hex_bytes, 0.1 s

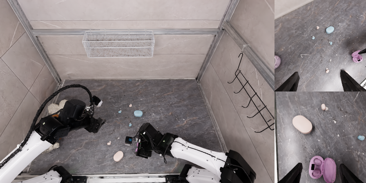R 4 796 280, -53 82 20, 14 -15 98, 66. L -192 636 363, 39 72 57, 82 0 -57, 75. Camera 891, 0 77 64, 100 0 0

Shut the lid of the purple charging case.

81581681A80165B822160800800800800800800311
